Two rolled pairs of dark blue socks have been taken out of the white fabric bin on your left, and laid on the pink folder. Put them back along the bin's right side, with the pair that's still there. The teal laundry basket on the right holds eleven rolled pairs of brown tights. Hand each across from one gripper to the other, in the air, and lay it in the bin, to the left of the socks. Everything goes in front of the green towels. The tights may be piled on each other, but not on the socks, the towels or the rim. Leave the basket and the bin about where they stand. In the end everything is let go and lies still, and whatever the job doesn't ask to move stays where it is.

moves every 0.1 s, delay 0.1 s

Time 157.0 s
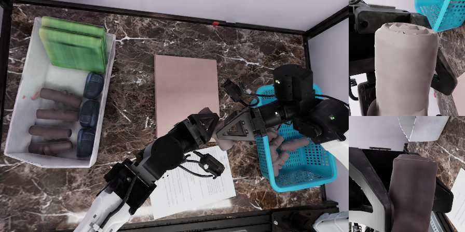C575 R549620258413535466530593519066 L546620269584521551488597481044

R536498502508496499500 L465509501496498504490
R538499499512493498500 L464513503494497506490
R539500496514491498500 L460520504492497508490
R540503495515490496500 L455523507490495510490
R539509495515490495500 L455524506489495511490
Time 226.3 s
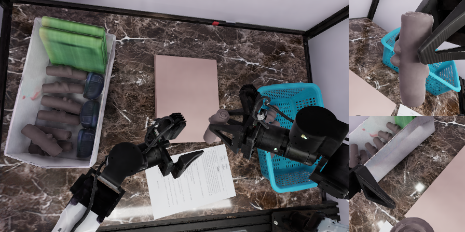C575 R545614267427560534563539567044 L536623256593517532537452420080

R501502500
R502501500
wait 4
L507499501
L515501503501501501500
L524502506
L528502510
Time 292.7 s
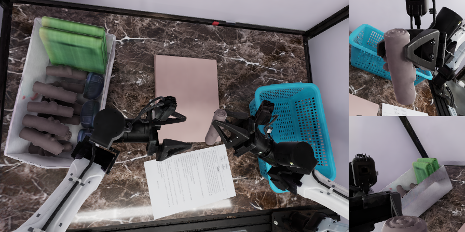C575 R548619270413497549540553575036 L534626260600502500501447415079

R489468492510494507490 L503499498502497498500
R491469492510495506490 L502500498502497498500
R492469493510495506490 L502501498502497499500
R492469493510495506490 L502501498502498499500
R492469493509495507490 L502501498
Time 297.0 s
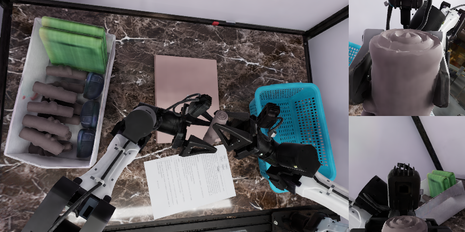C575 R545611267411487543532547582036 L551622257595488472470449419079

L499500500499500501460
L499500500499500500460
L500500500500500500460
L500500500500500500460
L499499500502500500463
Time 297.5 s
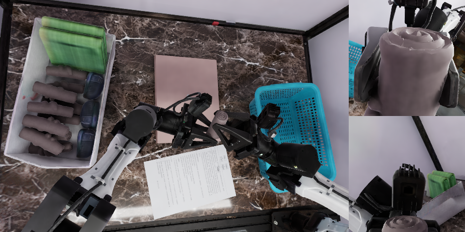C575 R544611267411486543533546582036 L551622257595488472470447421037

L499499500502500499464
L499499500502500499465
L499499500502500499465
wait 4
R500500499499499500532
R500500499499499500532
R500500499499499500530
hold
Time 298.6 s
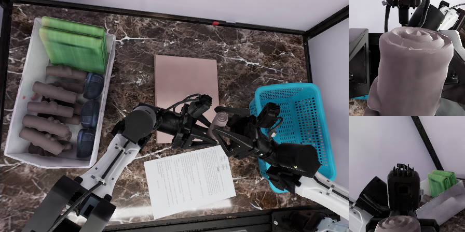C575 R545611267411487543532549581066 L550622257595487471468451419036

L501501502497499502490
L502502502496499502490
L502502502496499502490
L501501502496499502490
L501501502497499501490
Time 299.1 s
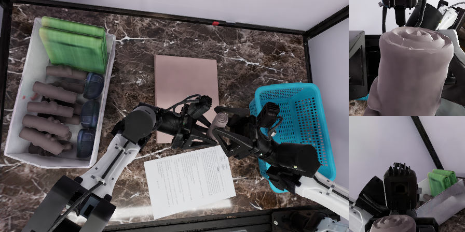C575 R544611267411487543532549581066 L550622257595488471469450419036

R501499499 L486502507499499503490
R503499498 L472504511501498504490
R504499498 L472504509502499504490
R504498497 L463504510505499507490
R505495497 L461501506509500510490
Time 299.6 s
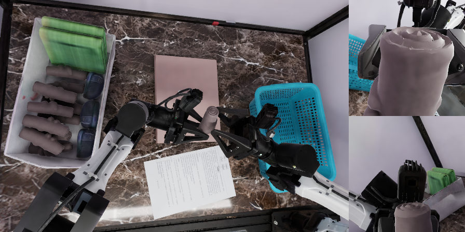C575 R545613267410489543533548581066 L544626263597492475475447419035

R506493497 L456500504511501512490
R506492497 L465499499510502510490
R507489497502501502500 L463508501509503512490
R509486497502501503500 L461515503508503515490
R509486497502501503500 L458516501507503516490
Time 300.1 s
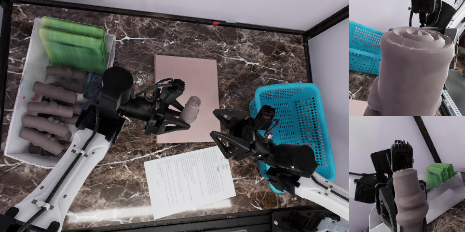C575 R545615266410490542533548581066 L533626268598507479485455412035

R510486497502501503500 L448515502510503519490
R511487497502501503500 L440518504511501523490
R510487498502501503500 L442522502508501522490
R511486497503500503500 L438525500508501526490
R511486497503500504500 L436524499509502528490
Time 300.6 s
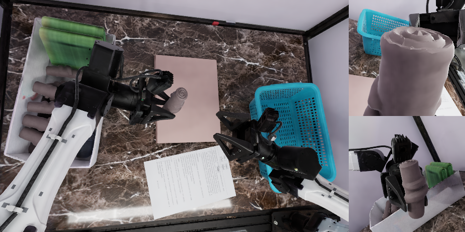C575 R547615265410491543533549581066 L520628275595526485495466406035

R510486497503500504500 L450518493506503522490
R511485496503501504500 L455516493505503521490
R512483495503501504500 L461517495505503521490
R511483495503501504500 L473512497504503515490
R512482496503501504500 L470510504506501516490
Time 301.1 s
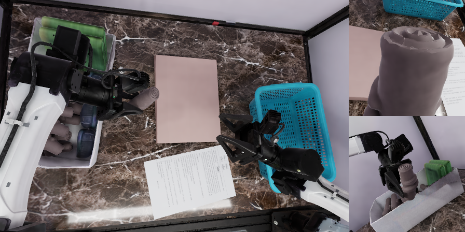C575 R550616263410492543534549581066 L503632278583554491503479402035

R513484496503500504500 L464512508506500518490
R515487495503500504500 L459512513508499521490
R516487494503500504500 L456512516510499523490
R515485493503500504500 L455514515509499524490
R515484493503500504500 L454516514509500525490
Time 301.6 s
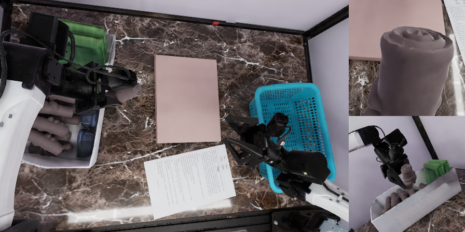C575 R554616262410492543534549581066 L488635283567575501509494401035

R515483493503500505500 L454516516509500525490
R515485494503500504500 L453516517509500524490
R512486495503500504500 L465513512506500518490
R511486495502500504500 L465514512505501517490
R512486495502500504500 L464515515506501518490
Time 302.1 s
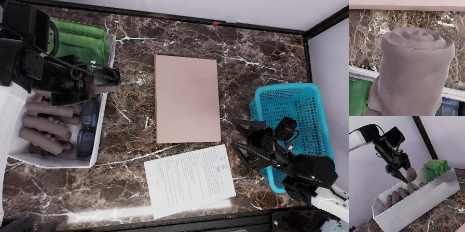C575 R558615260410491542534548581066 L473639288543590510509507401035

R511487495502501504500 L469512515506501515490
R511487496502501504500 L465514518507501516490
R511487495502500504500 L463515521508501517490
R511488496502500504500 L465516521508502516490
R511488496502500504500 L463520522508502516490
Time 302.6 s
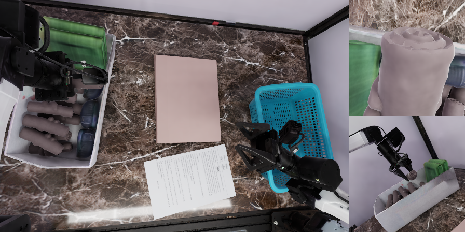C575 R561615258410491543534548581066 L460643293523596517506516401035

R511487496502500504500 L462525522507502515490
R510487495502500504500 L461529521507502515490
R509487496502501504500 L469526517505501512490
R508488497502501504500 L476527514504501509490
R507489498502501504500 L484525513503501506490
